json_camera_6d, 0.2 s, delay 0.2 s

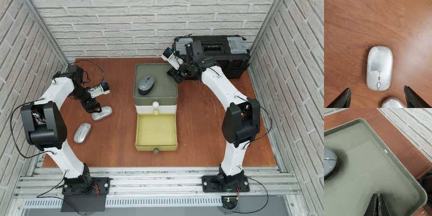R 37 -165 895, -61 -3 79, 54 -74 39, 0. L -331 -15 962, 24 39 89, 53 72 -45, 75. Camera 908, -2 -51 -86
{"right": {"position": [0.037, -0.165, 0.895], "rotation": [-0.577, -0.667, -0.471, 0.543, -0.744, 0.389], "gripper": 0.000}, "left": {"position": [-0.331, -0.015, 0.962], "rotation": [0.816, -0.578, 0.034, 0.528, 0.719, -0.452], "gripper": 0.075}}

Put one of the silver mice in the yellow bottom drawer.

{"right": {"position": [0.029, -0.152, 0.900], "rotation": [-0.582, -0.679, -0.448, 0.517, -0.734, 0.440], "gripper": 0.000}, "left": {"position": [-0.328, -0.006, 0.980], "rotation": [0.831, -0.556, 0.011, 0.500, 0.738, -0.454], "gripper": 0.076}}
